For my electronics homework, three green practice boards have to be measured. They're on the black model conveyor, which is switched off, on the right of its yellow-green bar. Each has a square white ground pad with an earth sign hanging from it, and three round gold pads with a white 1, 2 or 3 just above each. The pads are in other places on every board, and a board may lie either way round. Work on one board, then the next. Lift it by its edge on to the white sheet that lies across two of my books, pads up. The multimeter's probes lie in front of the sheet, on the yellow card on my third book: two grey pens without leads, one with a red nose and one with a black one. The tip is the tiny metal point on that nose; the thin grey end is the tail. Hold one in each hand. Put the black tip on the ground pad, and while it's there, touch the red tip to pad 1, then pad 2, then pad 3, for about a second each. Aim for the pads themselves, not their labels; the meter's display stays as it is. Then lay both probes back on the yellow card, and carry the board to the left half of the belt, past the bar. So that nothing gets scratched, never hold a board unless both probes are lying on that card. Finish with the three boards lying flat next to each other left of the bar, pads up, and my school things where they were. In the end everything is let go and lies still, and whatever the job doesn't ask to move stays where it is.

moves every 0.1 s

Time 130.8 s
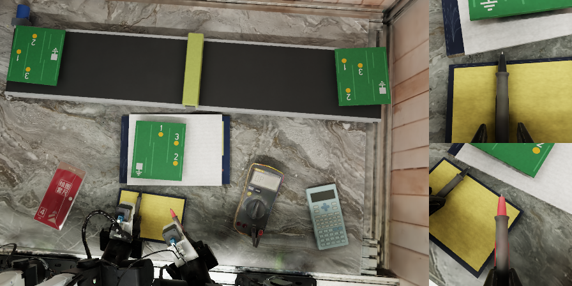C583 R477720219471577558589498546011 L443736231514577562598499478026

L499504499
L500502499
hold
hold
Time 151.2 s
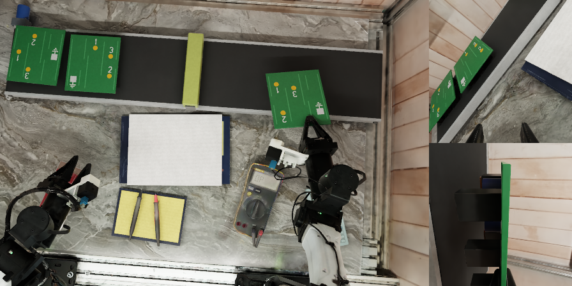C583 R551707289490528595500404528003 L417712265530541586558564450032

R474478488509504499500 L493511486490487497500
R466479484508504499500 L496509483489487496500
R473478488509503499500 L495505488492488497500
R476478488509504499500 L494502490493487497500
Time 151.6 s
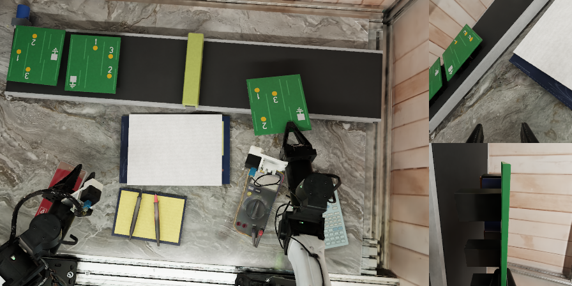C583 R540706285489527596498404527003 L419715260526547584564557448032

R476482487507505500500 L494501489493487497500
R468483483507505500500 L497500485492487496500
R476482487507504501500 L495499490494488497500
R479484487507505501500 L493499489494487497500
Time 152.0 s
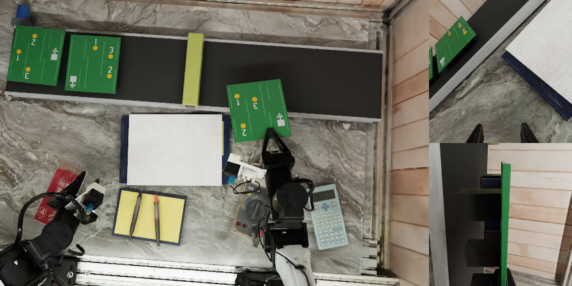C583 R528704282488526596496403525003 L421716256524550583570550449032

R479487486506506502500 L493501488493486497500
R470489483505506502500 L495501485493486497500
R477487486506505502500 L493500489494488499500
R482486487506507502500 L491501489494487499500
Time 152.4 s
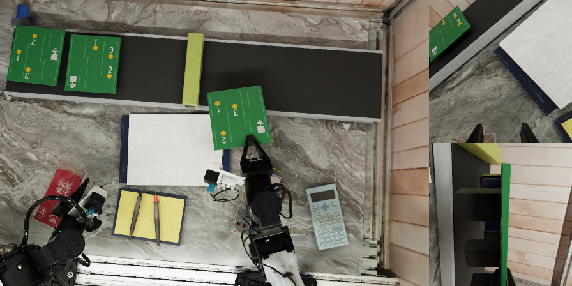C583 R517705277487526596494403525003 L423716252522554581576542451032

R481487486506508503500 L491502488494487499500
R473487483506507503500 L494501485494487498500
R481486487506506504500 L491500489496488500500
R485487488505508504500 L490499490496487500500
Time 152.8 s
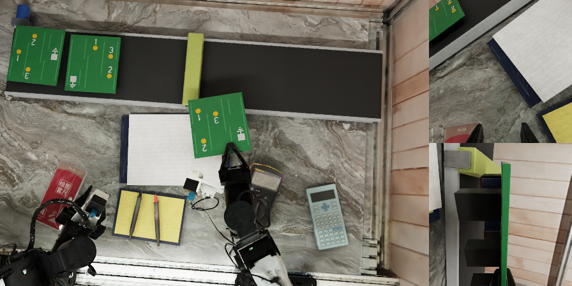C583 R506704273487525596493403525003 L425717248520559578582534453032

R483487488505508504500 L490500489495487500500
R472487485505507504500 L493499485495487499500
R479486491505506504500 L490498489497489500500
R481483494506508505500 L488499489497488501500
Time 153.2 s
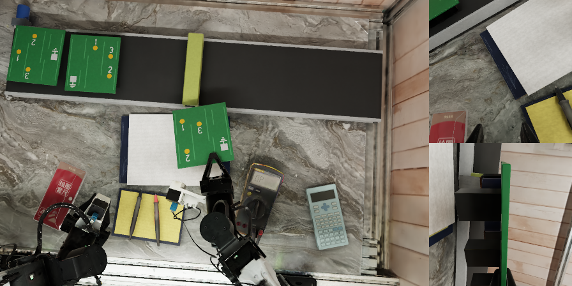C583 R496706268486527595490404526003 L427718243519563575586526457032

R479479494507508506500 L488499489496487501500
R469479490507508506500 L491498486496487500500
R477480493506506507500 L490497491498489501500
R479482494505508507500 L488497490498489501500
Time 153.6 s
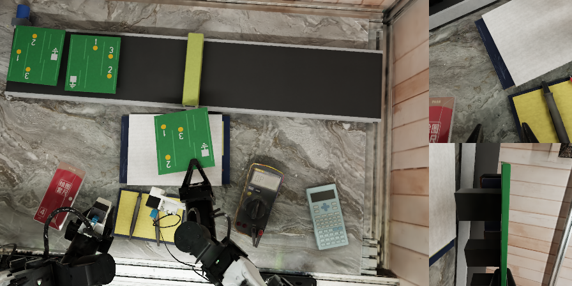C583 R485705264486525596490403524003 L429719239518567572591517462032

R479485493504508506500 L488498488497488501500
R473487491504508506500 L491497486497488501500
R472495492501506505500 L492497483495487500500
R478502496499507505500 L492499481494485499500
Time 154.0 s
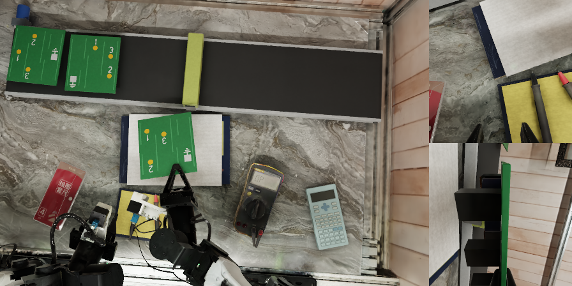C583 R474706261487526596490404524003 L432720234516571569594509468032

R488513502495508505500 L492500478493485498500
R494518504493507504500 L491501478492485498500
R500514504495506504500 L487500485495488500500
R501511505496505504500 L485499490496490502500
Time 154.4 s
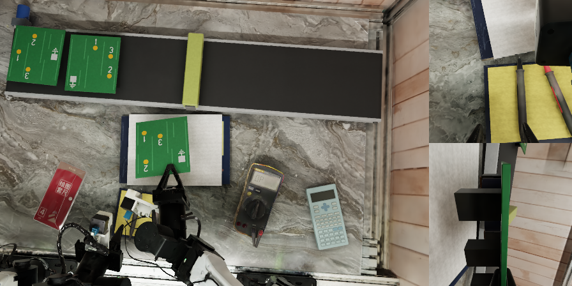C583 R471713261490533594490406532003 L435721227516575564597498477032

R499508505496504505500 L485498493498492504500
R497507506497504505500 L486497494499494506500
R498505506497504505500 L487497495500495506500
R499501506498503505500 L485497497501496507500
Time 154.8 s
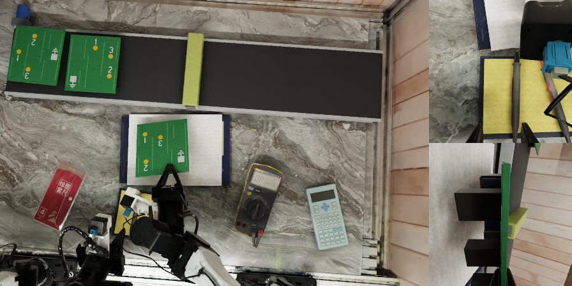C583 R470719262491539592490408538003 L436721224516577562598492484032

R500500505499503504500 L484497499502497508500
R500499505499503504500 L483496501502498509500
R499500506499503504500 L484495502503499509500
R499500506499503504500 L484495502503500509500
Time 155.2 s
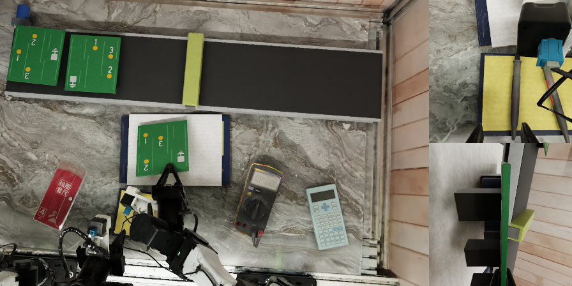C583 R469721262491542590490409541003 L436721224516578561599491486032

R500499506500503504500 L484495503503500509500
R501498505500503503500 L484495503503500509500
R502497503500502502500 L485496503503500508500
R502497503 L487498503503500507500
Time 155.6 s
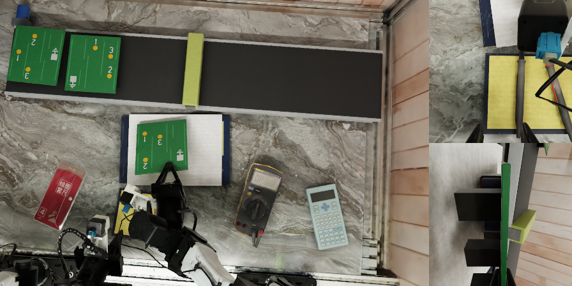C583 R469722263491542590492409542003 L434721224513578561599495486032

R502497502 L489499503503500506500
R502497502 L493499503502500504500
R502497502 L496499502
R502497502
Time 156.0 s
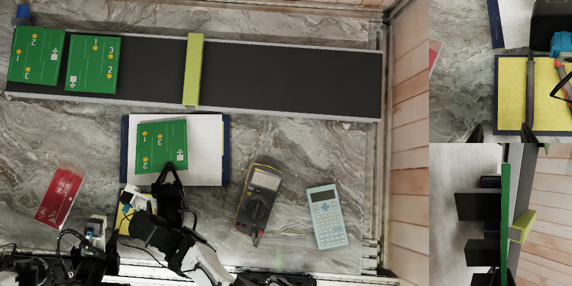C583 R469722263491542590493410542003 L432720224509577563599500486032

R502497502
R502497501
R502497501
R501497501
R501497501
R501497500
R501497500
R501497500
R501497500
R501497500
R501497500
R501498500
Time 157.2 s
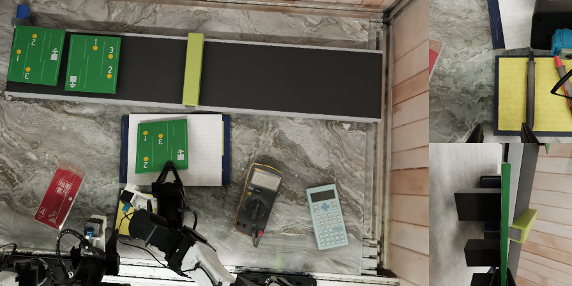C583 R469721263492543590493410542003 L432720224509577563599500486032

R501498500
R500498501
R500498501
R500498501
R500498500
R499498500
R500506498
R500515496
R500521492501500501514
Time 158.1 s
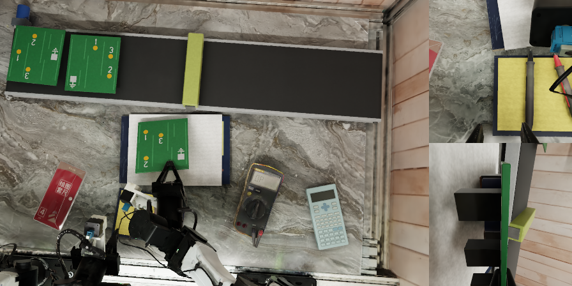C583 R469721264492541591495409541004 L432720224509577563599500485032

R502528489500500500506
R503533487499500499507
R502534486498499498500
R501531488498499498512
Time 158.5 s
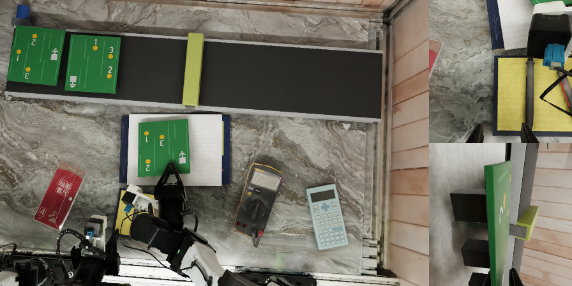C583 R470726262493539592497408539014 L432720224509577563599500485032

R502529489497498498510
R502524491497498498515
R502521492497498498510
R502519492497498497506
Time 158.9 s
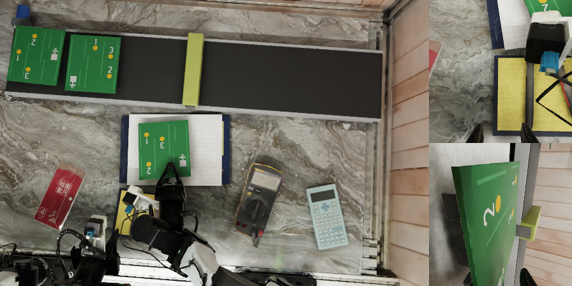C583 R470727262493539592498408539031 L432720224509577563599500485032

R502519492497498497500
R503520491497498496500
R503520491496498496500
R503516487497498496500
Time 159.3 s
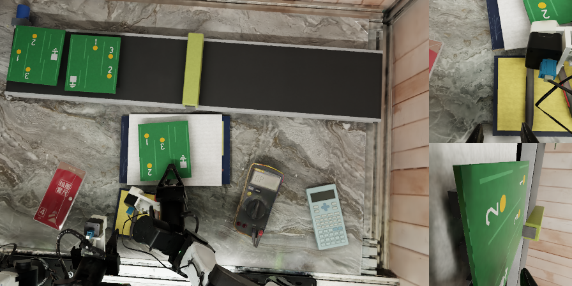C583 R470730260493540591496408540031 L432720224509577563599500485032

R502507484498499498500
R503499478
R506494475498501500500
R517487475497504503500
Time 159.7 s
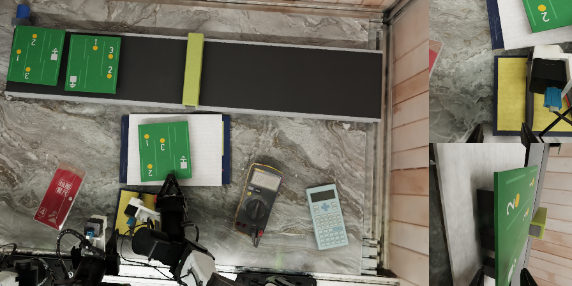C583 R469731255491541591495409541031 L432720224509577563599500485032

R525482477496507507500
R536481482493510510500
R543483484491512511500
R537491488492510508500
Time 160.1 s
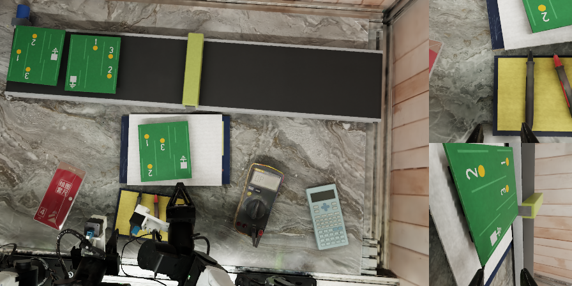C583 R476722249492542591511410542031 L432720224509577563599500485032

R539494488490510508500
R542496488489511508500
R538498490489509507500
R535498488488509510500
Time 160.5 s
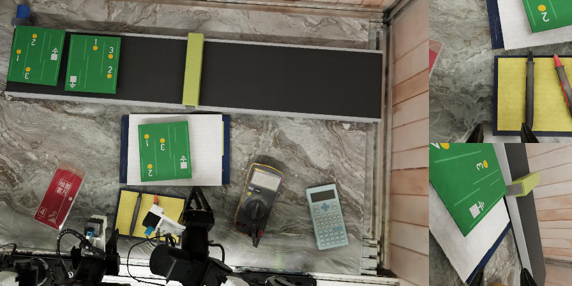C583 R485715247495544589529415544031 L432720224509577563599500485032

R534502486486510511500
R531506484485511513500
R525508483485512515500
R518512483484512516500
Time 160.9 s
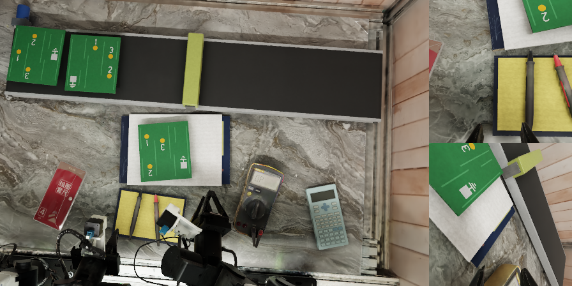C583 R493714243497552585549426547031 L432720224509577563599500485032

R514511484484513518500
R511507485485514520500 L510503501500498498500
R508503486486515522500 L521505502500495497500
R507502487487514521500 L534509503500493495500
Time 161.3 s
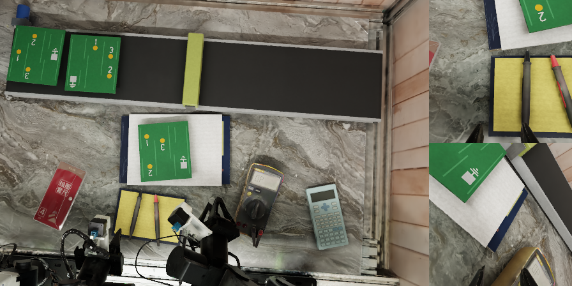C583 R496716239498561579568442546031 L435721224508577563599500486032

R507502487487513520500 L541512505500490493500
R506501489489511516500 L535510506500491493500
R505500489490510516500 L536511506500490492500
R505500489490510516500 L537511506500489492500
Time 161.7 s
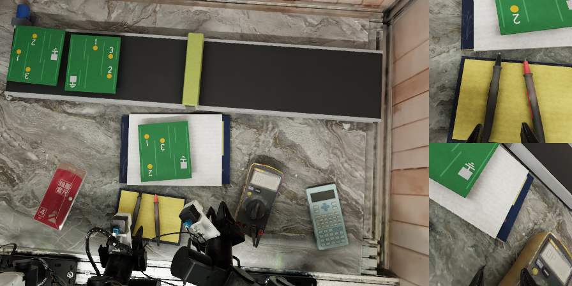C583 R498717237496566575581459541031 L448724225508577563600495494032

R505500490490509514500 L534511506500490493500
R505500489489510515500 L529515506500491495500
R505502489489510515500 L521517506500492497500
R504500489490509514500 L515516505500493499500
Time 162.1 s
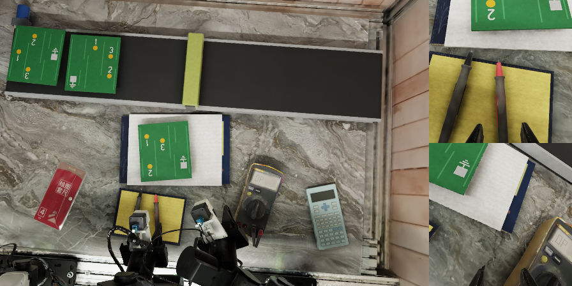C583 R499717235494570571590474534031 L458728226507577564600491501032

R504500490491508513500 L507518504500494502500
R504501490491507512500 L500517503500495503500
R504501490491506510500 L497518502500496504500
R504502490491505509500 L495517502500497505500
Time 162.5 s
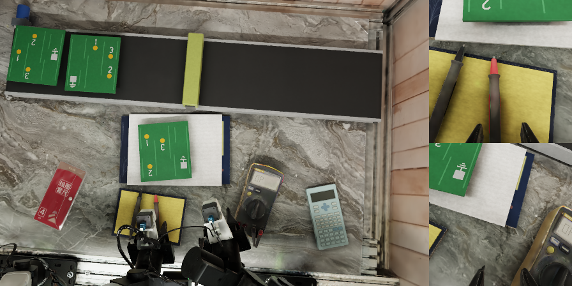C583 R500716234490572569595487527031 L459732227503577564600494503032

R504503491492503506500 L496512502500498503500
R504503492493503505500 L496511502500498503500
R504503492493502504500 L495511502500498503500
R504503491493503505500 L494514502500498505500
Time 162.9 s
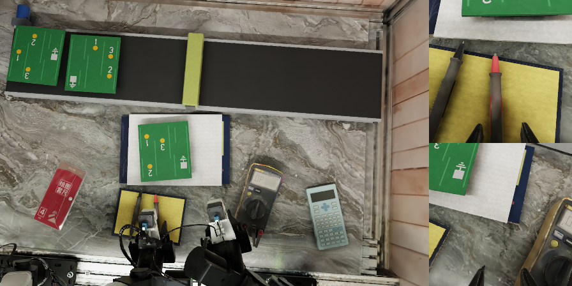C583 R500716233488574567597494523031 L459734227501577564600496504032

R505503491493503505500 L494515502500498505500
R504503492494502503500 L495511502500498504500
R504503493495500501500 L495508502500498502500
R504504494495499499500 L496505502
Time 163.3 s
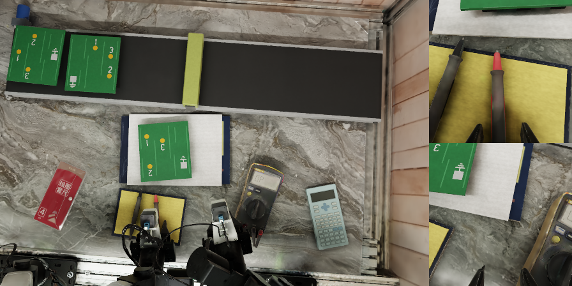C583 R500716232487574566598499521031 L458736227499577564600499503032

R504504494496499499500 L495505502
R504504494496499499500 L495505502
R503503495497499499500 L495505502
R502502497 L495505502
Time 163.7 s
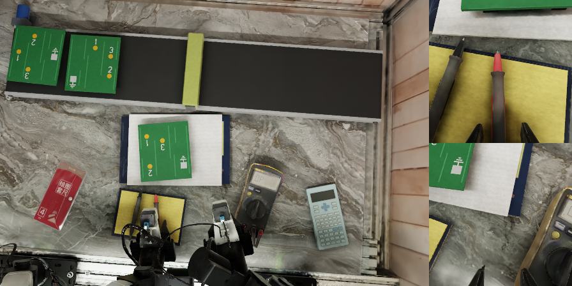C583 R501717231487576564598499521031 L458736227499577564600498504032

R501501498 L496505501
L496504500
L497503500
L497502500
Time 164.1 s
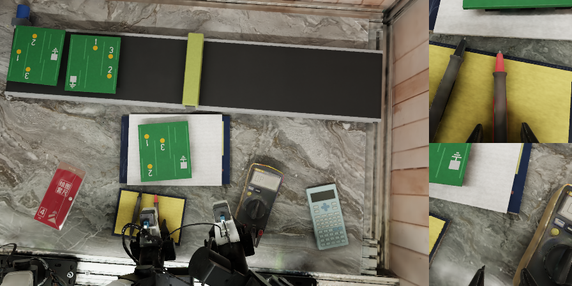C583 R501717230488577563598498521031 L458737227498577564600499505032

R499498501 L497502500
R499498501 L497502500
R499498501 L498501500
R499499501
R499499501
R499499501
R499499501
R499499501
hold
R499499501
R499499501
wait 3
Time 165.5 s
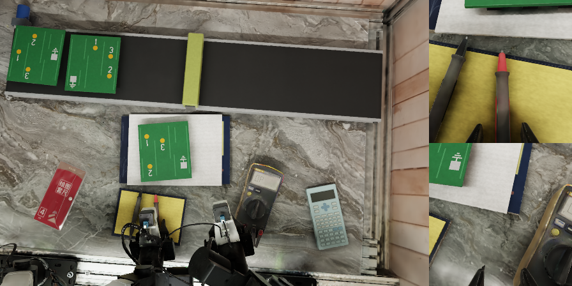C583 R501717230487577563598499521031 L457737227497577564600499505032

L500500500500500500484
L500500500500500500484
L500500500500500500486
L500500500500500500494
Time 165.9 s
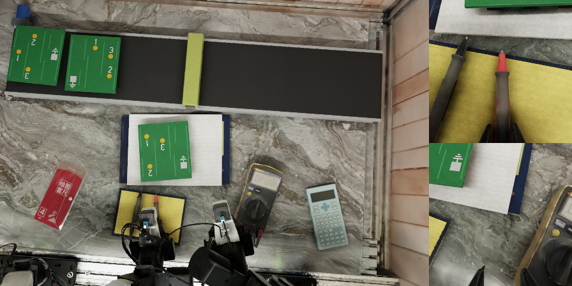C583 R501717231487577563598499521031 L457737227497577564600499505014

hold
hold
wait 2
L500500500500500500495
L500500500500500500495
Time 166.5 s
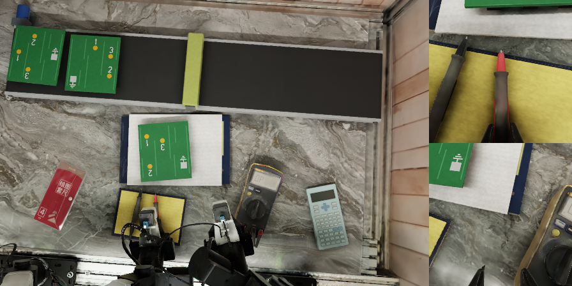C583 R501717231487577563598499521031 L457737227497577564600499505012

hold
L500500500500500500504
hold
L500500500500500500490
hold
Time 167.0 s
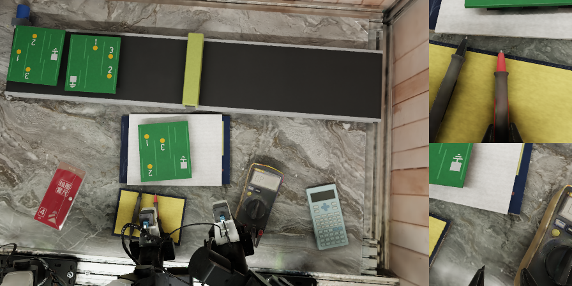C583 R501717231487577563598499521031 L457737227497577564600499505012

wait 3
L501493500500500498490
L501487501500500497490
L497475504500500497490
L492464507499499496490
L488457513496498496490
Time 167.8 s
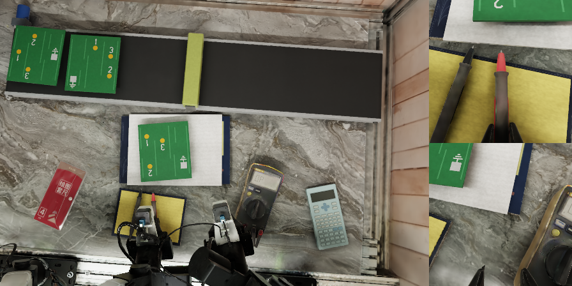C583 R501717231487577563598499521031 L457734228498577564600497507012

L484458518493498497490
L486465522487497495490
L492470523483497492490
L499471523480497488490
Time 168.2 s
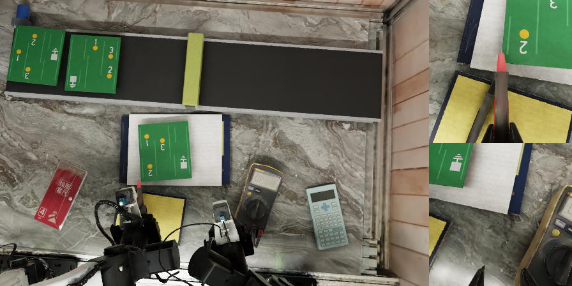C583 R501717231487577563598499521031 L450724238496584554598493517012

L506470522479498485490
L510470521479498483490
L511471520478498482490
R488500498500503500500 L512474520479499481490
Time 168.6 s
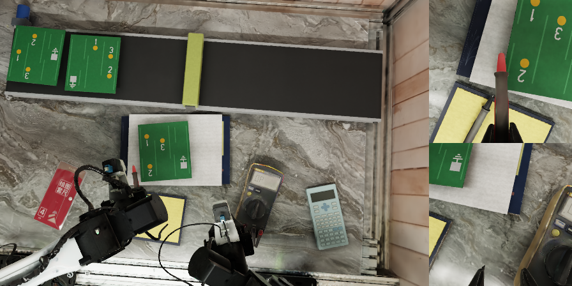C583 R501717231487576563598499521031 L448718248503593535594485530012

R475501496500505500500 L512476521479499480490
R462500495500508501500 L513482519481500481490
R459502496500512501500 L515486518483500482490
R462499497501515503500 L516489514485501484490
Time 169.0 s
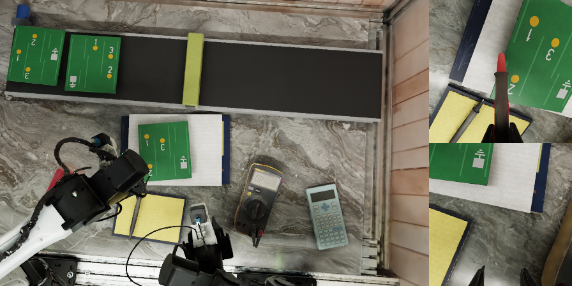C583 R488719229492578562598495519031 L448715256515597518589479541012

R463498497502516504500 L517489515486501484490
R464498496502516504500 L517486516487500483490
R466502494501516501500 L516485519488500483490
R482503495501513499500 L514486512492501486490
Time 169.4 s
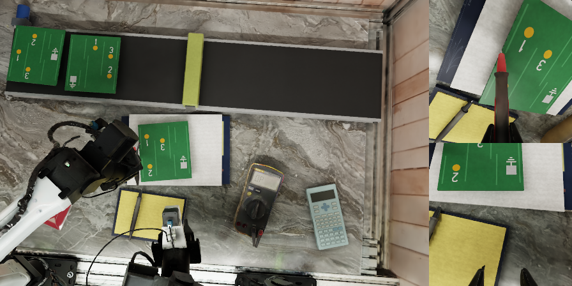C583 R474718228495577564600500508031 L448715261524597507585476548012

R483503495501512498500 L514486512493501487490
R482503494501512497500 L514486512492501486490
R471504493501513496500 L515485518491499485490
R483505493500510496500 L512487515494500487490
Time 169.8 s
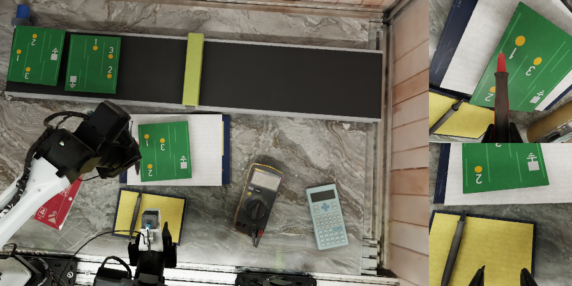C583 R460718226500576564600503497031 L449714267533594498580474554012

R488504494500510495500 L512489510494501489490
R492503494500510494500 L513489505495502490490
R486503494501509494500 L514489507496502490490
R489506493501508493500 L512490508497501491490
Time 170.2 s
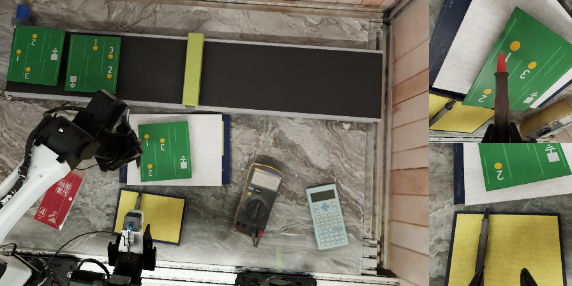C583 R451718225503577564599505489031 L450715269537592492577473557012

R501506494500506492500 L510489507498501492490
R504504495500506492500 L511490505499502493490
R505503495501505492500 L511490503500502493490
R503504495501504492500 L510491503500502494490
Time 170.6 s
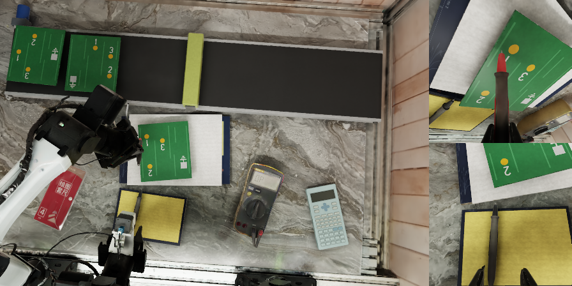C583 R446719225507577564598506483031 L450716270539592490577474559012

R505505495500503492500 L510491503501502494490
R506505496500503492500 L509492504501502494490
R506504496500503492500 L510491504501502494490
R505504496500503492500 L510492504501502495490
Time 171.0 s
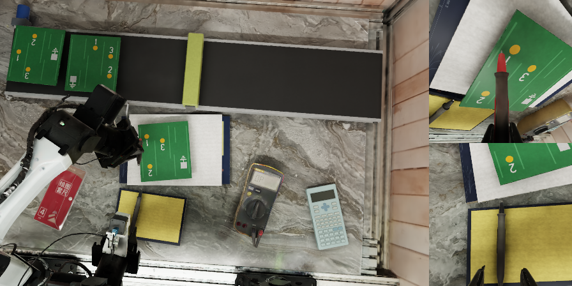C583 R443719224508577564598506480031 L450716270539591489577474559012

R508505495500502491500 L510491504501502495490
R511506495500501491500 L510490504501502494490
R513505496500500491500 L510489504502502494490
R513505496500500492500 L509488504502502494490
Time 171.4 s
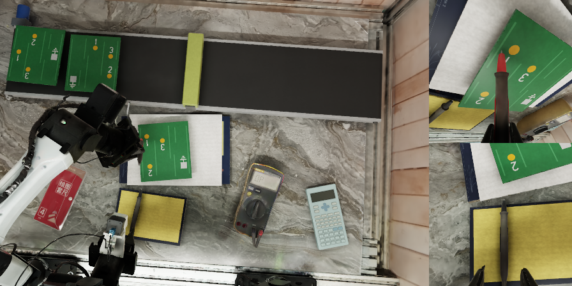C583 R442719224509577564598505479031 L451716270540591488577474559012

R513505497500500492500 L508490503502501495490
R513505497500500492500 L506493502501501496490
R512505497500500492500 L503496501
R509504498500500494500 L502497501
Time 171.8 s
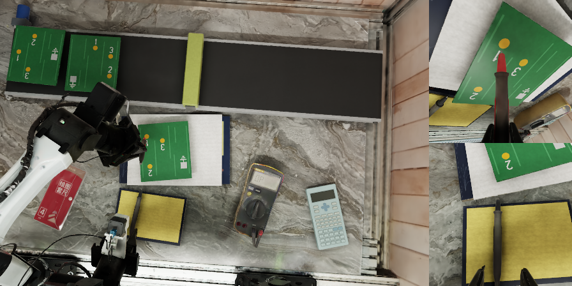C583 R444720223513576563598501479031 L452715270543590488576471558012

R506501499501500496500 L500498501
R504499500
R502499501
hold
